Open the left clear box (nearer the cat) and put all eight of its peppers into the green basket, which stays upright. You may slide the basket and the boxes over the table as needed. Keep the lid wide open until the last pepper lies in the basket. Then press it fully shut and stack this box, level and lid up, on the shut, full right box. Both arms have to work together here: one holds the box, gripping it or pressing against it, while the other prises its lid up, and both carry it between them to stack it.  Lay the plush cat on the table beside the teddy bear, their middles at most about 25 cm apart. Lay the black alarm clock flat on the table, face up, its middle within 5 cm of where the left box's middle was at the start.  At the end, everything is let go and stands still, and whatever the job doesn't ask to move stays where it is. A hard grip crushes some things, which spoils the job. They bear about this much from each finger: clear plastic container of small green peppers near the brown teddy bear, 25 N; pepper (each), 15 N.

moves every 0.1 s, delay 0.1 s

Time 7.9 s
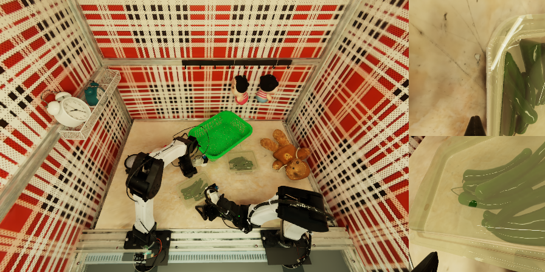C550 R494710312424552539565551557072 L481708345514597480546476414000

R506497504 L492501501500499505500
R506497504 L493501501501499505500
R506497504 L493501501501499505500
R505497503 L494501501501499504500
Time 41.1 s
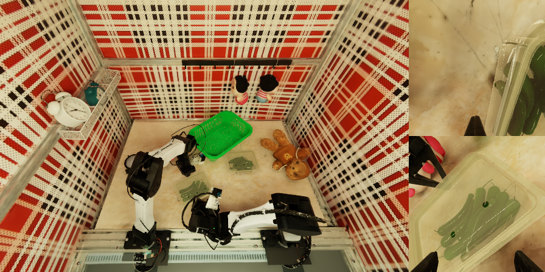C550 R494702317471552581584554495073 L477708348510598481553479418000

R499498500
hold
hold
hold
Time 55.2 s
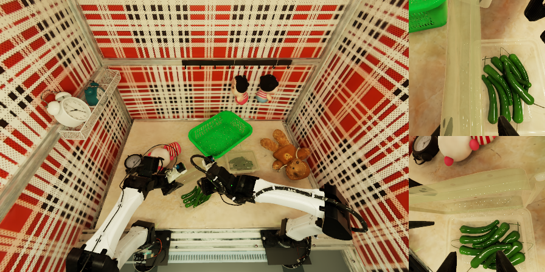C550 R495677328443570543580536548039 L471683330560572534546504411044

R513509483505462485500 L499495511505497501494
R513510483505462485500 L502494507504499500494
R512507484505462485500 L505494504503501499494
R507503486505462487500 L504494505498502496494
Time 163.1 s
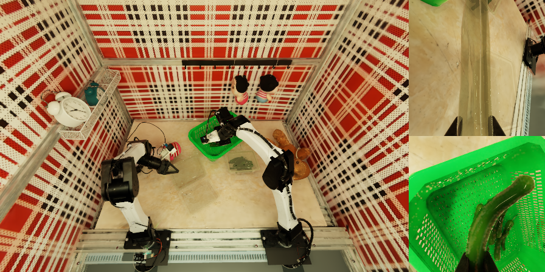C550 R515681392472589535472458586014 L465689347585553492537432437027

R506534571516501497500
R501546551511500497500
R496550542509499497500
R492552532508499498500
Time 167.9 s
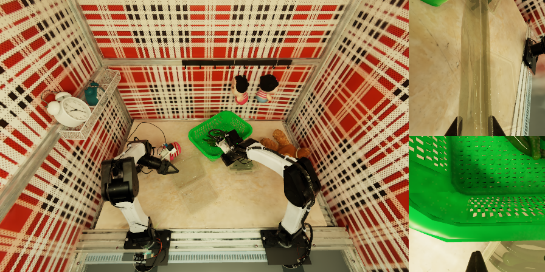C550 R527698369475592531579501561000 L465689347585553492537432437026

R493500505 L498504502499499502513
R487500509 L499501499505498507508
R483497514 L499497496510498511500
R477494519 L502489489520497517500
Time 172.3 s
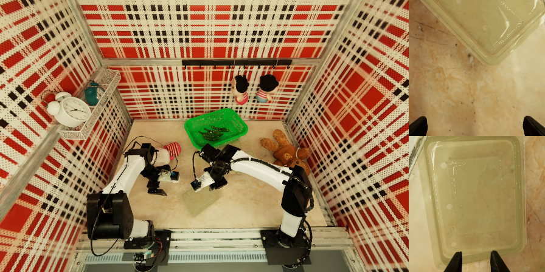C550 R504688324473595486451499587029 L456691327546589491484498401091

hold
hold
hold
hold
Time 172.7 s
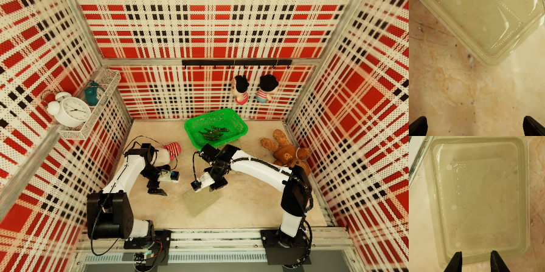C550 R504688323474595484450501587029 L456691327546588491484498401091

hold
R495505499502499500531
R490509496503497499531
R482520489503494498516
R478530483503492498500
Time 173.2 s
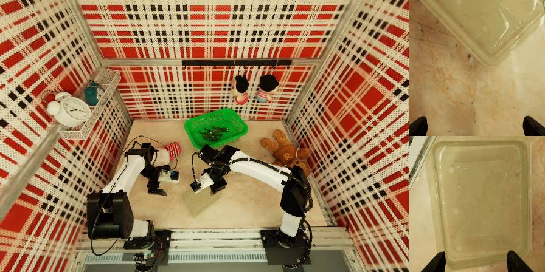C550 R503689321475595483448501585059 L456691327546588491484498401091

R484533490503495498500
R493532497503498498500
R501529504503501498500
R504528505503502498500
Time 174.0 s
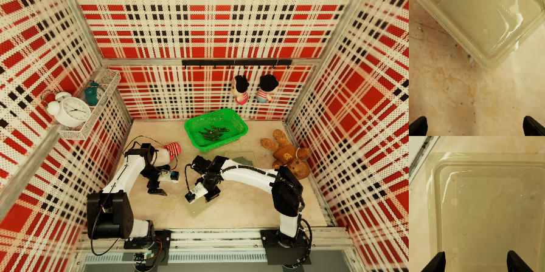C550 R497699317476595482442501581059 L456691327546588491484498401091

R509489499499498498510 L501502496498489500495
R508472499498496500510 L501504490497481500495
R517459515496496506506 L502509476498470501494
R526451530495497512500 L503512465498462502494
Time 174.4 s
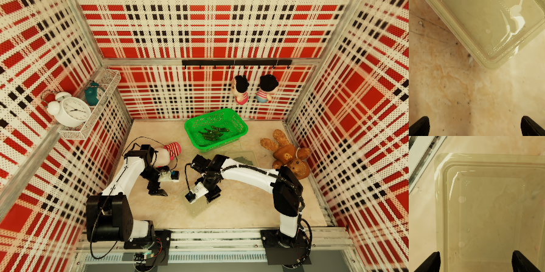C550 R498695317476595480440502580068 L456692325546588493495495400086

R541479541494501512500 L507514464500460502494
R547503540495502511500 L510515470501461503494
R538525523495500509500 L514516480501466503494
R527538512496498507500 L515516488502469503494
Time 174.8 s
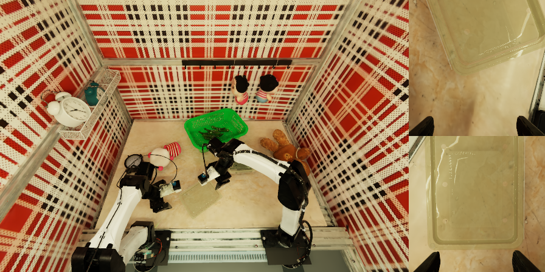C550 R510692331467591476444502583069 L459695311545589509528496404078

R512530506499497506500 L515513497503471502494
R505522505500498506500 L515513502503473502495
R501513505501499504500 L516510505504475501500
R502509503 L519508506506477500500
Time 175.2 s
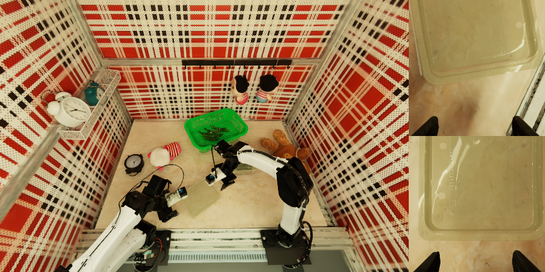C550 R515700333463589473443501582069 L466699304540590516544496411071

R502506501 L520506506506482498500
R503505499 L520505506506486497500
R504505498 L513502510506488497500
R504504498 L507501513506490498500
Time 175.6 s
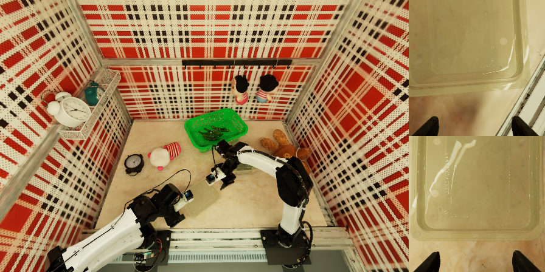C550 R515701334462589474442500582069 L472701301538590519552496415070

R502503499 L503501513506493499500
L502501512506495499500
L503501511506497499500
L503501510506498499500
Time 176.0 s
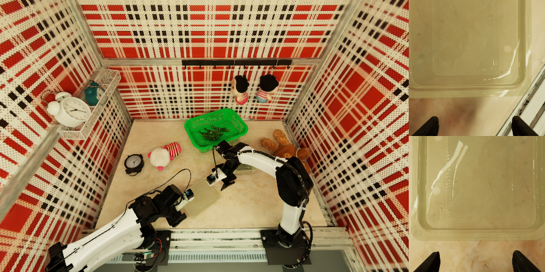C550 R515702334462589473443500582069 L473701301538590521557495418070

L503500508506499499500
L502500505504499499500
L501499504
L501499502
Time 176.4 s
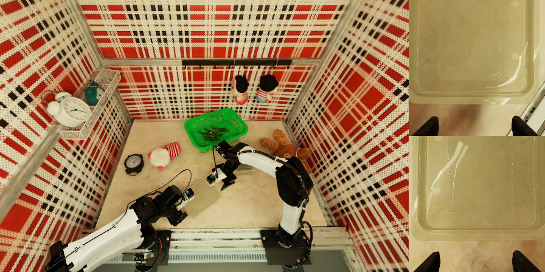C550 R515702334462589473443500582069 L473702303538589525558499419070

hold
hold
hold
hold
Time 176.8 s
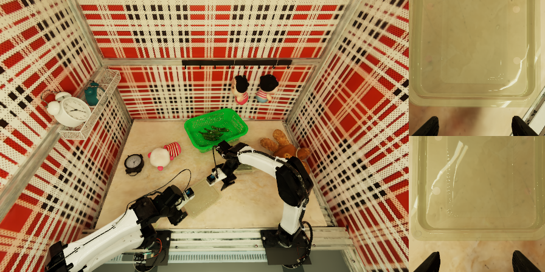C550 R515702334462589473443500582069 L474701304538588527558499419070

R499506501 L501505500500501500500
R498512503501501501500 L502511501501502499500
R497523503 L502522502
R496530503500501501500 L502529503501501499500
R493526503 L505524505
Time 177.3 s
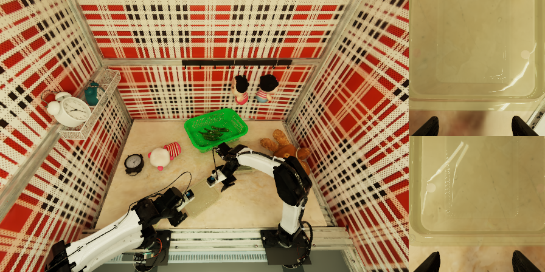C550 R516707333463588472443501582069 L473707303538589526558499419070

R490519502 L508516508501501499500
R489507500 L510504510502501498500
R489500500502500503500 L511498510502501497500
R490498498 L510496506503503496500
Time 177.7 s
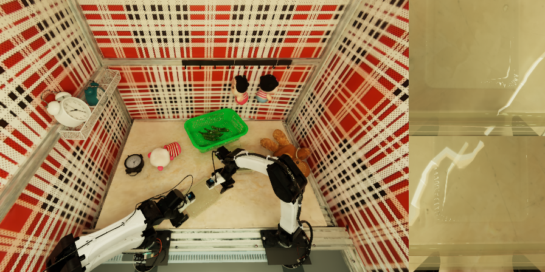C550 R515714334462588472444502583069 L474713304537589526558499418070

R491498497500500502500 L509495503502504497500
R494498498499504501500 L508496501501510497500
R496498498499507500500 L507497500501514498500
R499498497500511500500 L503497506501518498500
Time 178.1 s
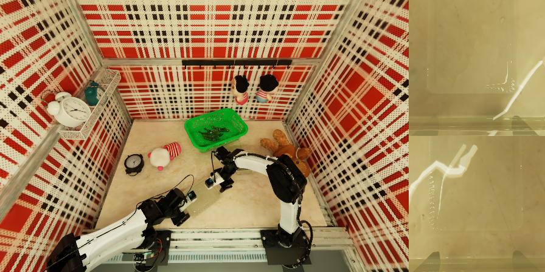C550 R514714334461588473445501584069 L476712306540588527555500417070

R500496496501515500500 L501497511501520498500
R500491497503517501500 L500496515501521498500
R498485500505518502500 L503493516502524497500
R498486501505519502500 L506490518503525496500
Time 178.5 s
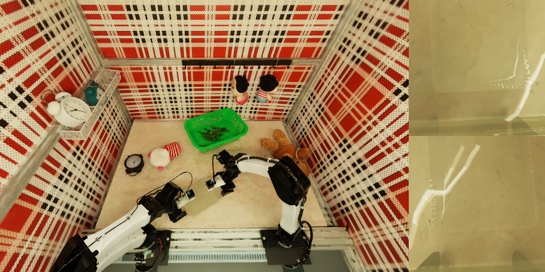C550 R516716330459588475457506590069 L472714309540589520546500411070

R497488503506520502500 L506489520504525495500
R497488502506519502500 L505490520503524495500
R496488502507517502500 L504491520502521496500
R494487504508513503500 L505492516501517496500
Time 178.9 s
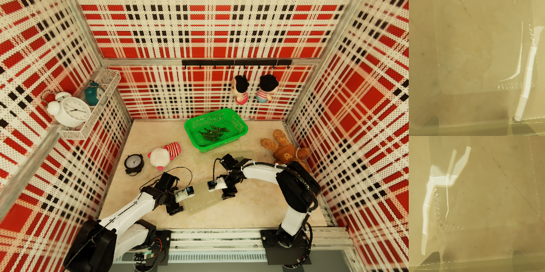C550 R518716327456588481474508596069 L470715315542590512530499405070

R493488506508510503500 L506491511501513496500
R494489509507507502500 L505493504500509496500
R495490510507504501500 L504494499499506497500
R495489507506501502500 L505494494497507496500
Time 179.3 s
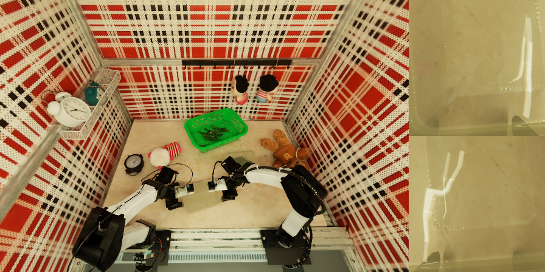C550 R518716326455588486483507598069 L470714319543590510520501402070

R494488503505499503500 L507494491496508495500
R497481502503499508496 L505486489497507489495
R499473500501499513500 L503479489497507484495
R499464502501500521500 L502470492500504478500
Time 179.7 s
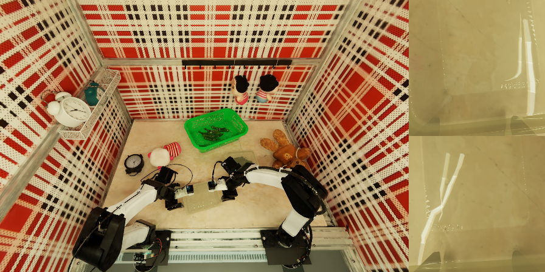C550 R518715325454587485483507598067 L470713318547588508516500401067

R499458507501500526500 L503466493501503473500
R498463508503500525500 L503470494501502475500
R495468508504500522500 L503476493500502479500
R493476505505499515500 L506484490498504485500
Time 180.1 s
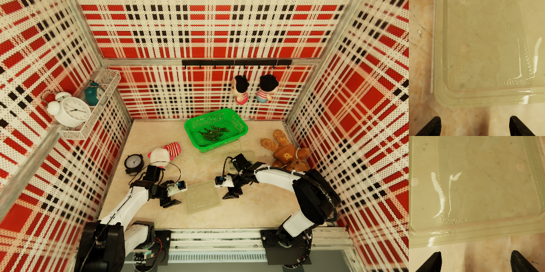C550 R521708326438577485486508599066 L467706320562577514520501402066

R492480505505498510500 L508488489498504489500
R493483506506498507500 L508491490498504491500
R494485506506499506500 L507492492498503493500
R495486507506499505500 L506494492497502494500
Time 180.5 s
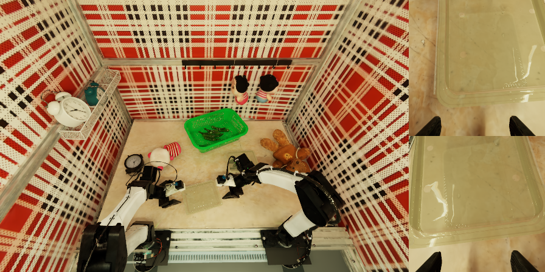C550 R520706326433572484485508599066 L468703320567573514519501402066

R495486507506499505500 L505495492497502494500
R496488506505499504500 L504496494497502495500
R497492505504500503500 L503497496498501497500
R498495503 L502498497
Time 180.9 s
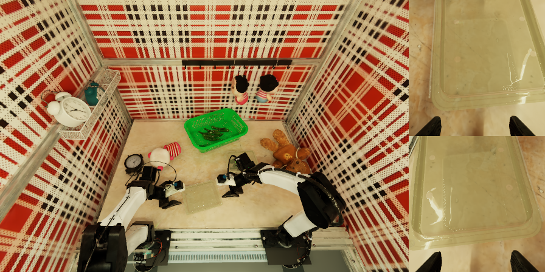C550 R519703327430570486484503599066 L469702318570571511517499402066

R499498502
hold
hold
hold
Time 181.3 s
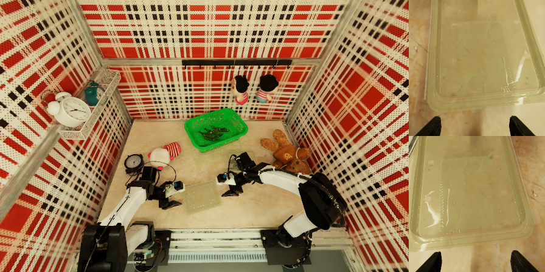C550 R519702327429569488484501599066 L469702317571570510517497401066

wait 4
L499500502
L499500502
R501502500501495500500 L501500497501495500500
R501503500501490500500 L502500492500491501500
R501516500500491500500 L503512489501490501500
R499529499499493499500 L503526487500491501500
R497533496498496499500 L502536493497492502500
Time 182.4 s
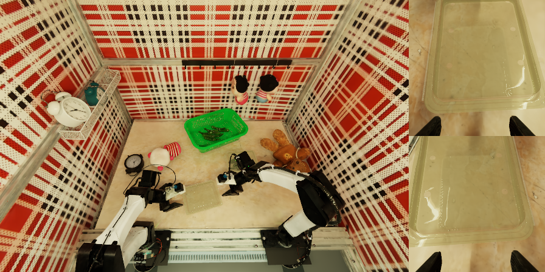C550 R519704328430569485479499598066 L471702315571568517522500403066

R494531495498498499500 L503537501497493502500
R489522494499498500500 L508525508500496502500
R485514494 L512516509503498501500
R486509493499497500500 L510506511505499501500
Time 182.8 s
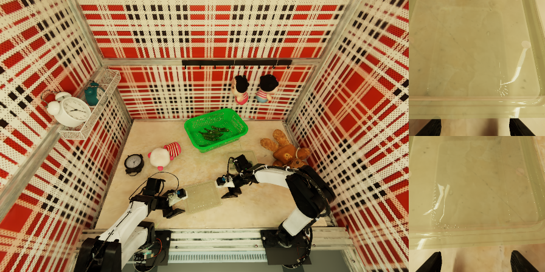C550 R518711328430570484477500597066 L473712311570570514525494403066

R490508494 L506503510505499501500
R495508495 L502502508504498501500
R496507495498499499500 L500503505503498501500
R497504495 L499501503
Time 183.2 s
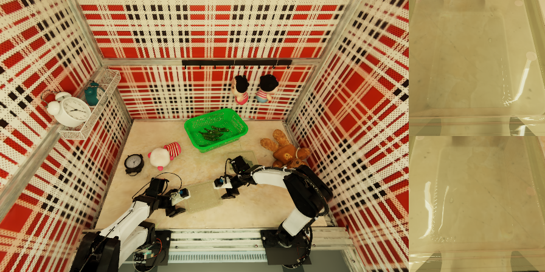C550 R516712327430569483476499597066 L475712313571569516525497403066

R497502494497498499500 L499500501500499501500
R498494494497498499500 L499492501
R498486493497498499500 L499484501
R497476495 L499475502
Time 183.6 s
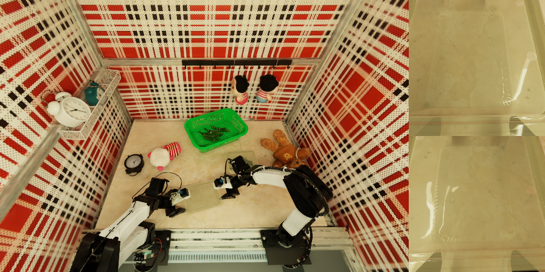C550 R516712326430569482476501597066 L475711312570569515525496403066

R496468497 L499472502
R495465497 L499472500
R496466496 L499473498
R497468495 L499473498
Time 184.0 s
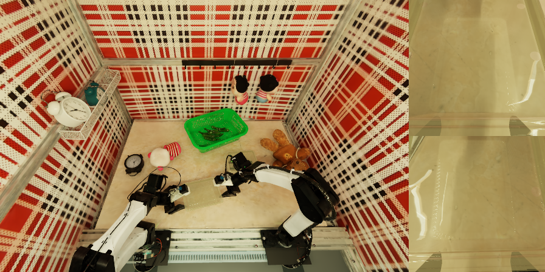C550 R516703327430569482476501597066 L475702314570569517525498403066

R498468494 L499473498
R498469495 L500474499500500501500
R497470495499499499500 L500474499
R497476496 L500480500
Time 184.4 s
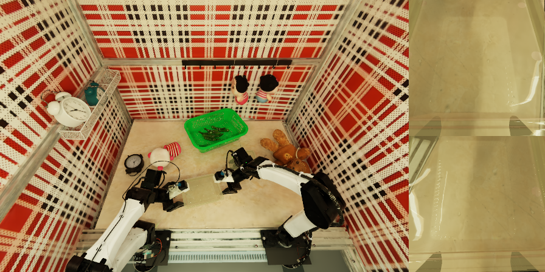C550 R516694327430569482476501597066 L475693314570569517526498403066

R497482496500499500500 L500485500
R497489496 L501493500
R497493496 L501496500
R497494497 L500498501
